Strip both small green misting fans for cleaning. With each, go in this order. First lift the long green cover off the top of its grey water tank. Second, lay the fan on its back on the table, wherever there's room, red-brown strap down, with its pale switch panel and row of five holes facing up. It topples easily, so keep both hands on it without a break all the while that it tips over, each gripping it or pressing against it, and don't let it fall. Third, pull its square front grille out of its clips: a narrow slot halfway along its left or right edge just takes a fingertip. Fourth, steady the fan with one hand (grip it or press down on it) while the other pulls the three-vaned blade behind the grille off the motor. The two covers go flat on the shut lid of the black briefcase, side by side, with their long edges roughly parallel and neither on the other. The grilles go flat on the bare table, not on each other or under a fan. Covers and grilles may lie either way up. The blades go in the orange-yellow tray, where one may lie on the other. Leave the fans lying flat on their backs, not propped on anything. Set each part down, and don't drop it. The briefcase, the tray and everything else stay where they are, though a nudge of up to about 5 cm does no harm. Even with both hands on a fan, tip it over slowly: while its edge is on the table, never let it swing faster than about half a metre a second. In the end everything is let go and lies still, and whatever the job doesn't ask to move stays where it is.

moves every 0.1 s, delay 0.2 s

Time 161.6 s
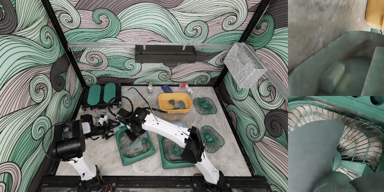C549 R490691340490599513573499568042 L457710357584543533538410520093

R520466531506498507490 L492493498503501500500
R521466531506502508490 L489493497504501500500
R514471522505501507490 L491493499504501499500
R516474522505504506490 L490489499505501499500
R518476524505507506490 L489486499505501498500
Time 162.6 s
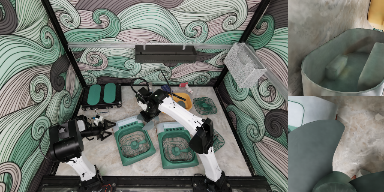C549 R508683363487597519580499560042 L451707355583546532540411523093

R519475524506510506490 L492463498506501498500
R520477527507508506490 L495462496506501497500
R519478528507506506490 L497461495505501497500
R522479533508506506490 L495454496506501497500
R516480527507504505490 L496460499507500498500
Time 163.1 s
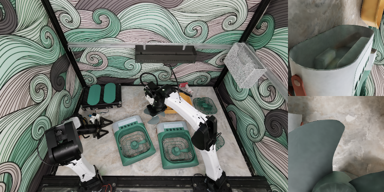C549 R517683372489597521586499550042 L447698353583546531540411524093

R515484529507501505490 L499472499506500497500
R513489532507498504490 L502483498505500497500
R516496537507497504490 L502486500505500497500
R511498530506497503490 L501487502506500498500
R513502532505500503490 L500487502507500498500
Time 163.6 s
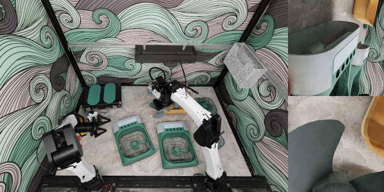C549 R527681382487596525589500545042 L446691352583545531540411523093

R513503533505502503490 L500487503507500498500
R516503538505504503490 L500489504506499498500
R512500531505503503490 L500491504504499498500
R514500532506504503490 L500495503502499498500
R515501532506503504490 L500498502
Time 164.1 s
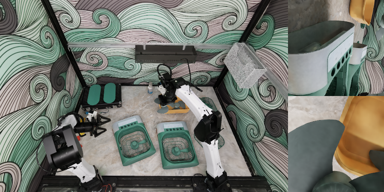C549 R535685394489595528592499540042 L446689352584543533539410519093

R517504539507504504490
R511502532507502504490
R512507532506502503490
R512511531506501503490
R513517534505500503490
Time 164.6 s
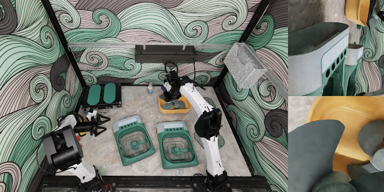C549 R544689403489594531594500533042 L446688353584542534538409518093

R508527528502500501490
R503530520500499500490
R496527513499498500490
R493520509
R492515508501498501490
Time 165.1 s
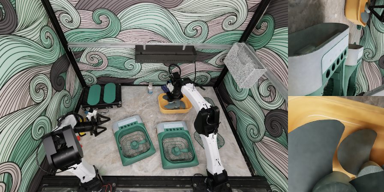C549 R549701410491596528595500531042 L446688353584542534538409517093

R493512508
R493512507501498501490
R493512506
R494513504
R494512504500498501490
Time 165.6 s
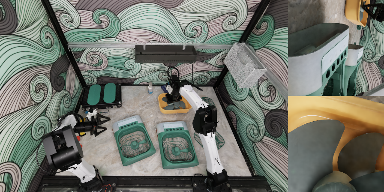C549 R549706411491596527595500531042 L446688353584542534538409518093

R494512504
R493511505
R493511505
R493511505
R493511504
R493511504
R494511504
